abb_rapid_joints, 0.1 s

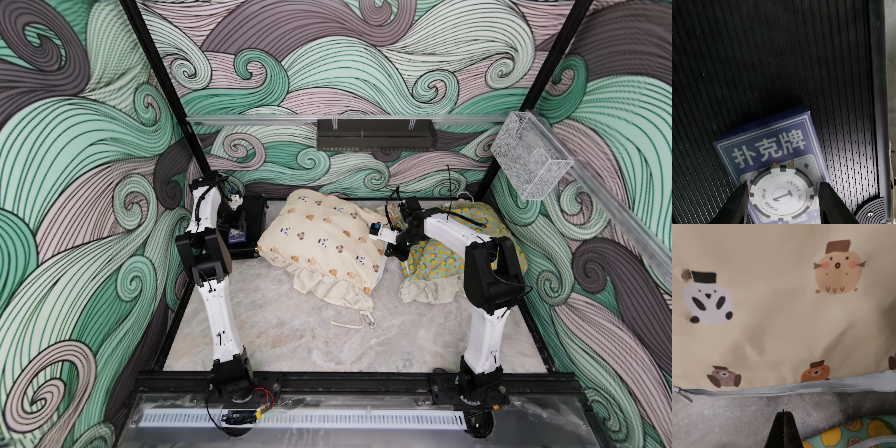R joints 17 115 87 -48 -21 -51, 396 -122 80, 14 41 -90, 94 -33 -1, 0. L joints 15 140 136 -77 4 21, 495 427 98, 18 -2 -98, -11 -99 0, 46. Camera -153 45 866, 66 1 -75, 1 -100 -1
T_ROB_R: MoveAbsJ [16.9,114.6,86.5,-47.5,-20.7,-50.8], vmax, fine, tool0;
T_ROB_R: g_MoveTo 0.0;
T_ROB_L: MoveAbsJ [14.7,139.5,135.8,-76.7,3.7,21.1], vmax, fine, tool0;
T_ROB_L: g_MoveTo 45.6;

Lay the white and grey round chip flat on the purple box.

T_ROB_L: MoveAbsJ [14.8,139.9,135.8,-76.5,4.2,21.1], vmax, fine, tool0;
T_ROB_L: g_MoveTo 53.8;
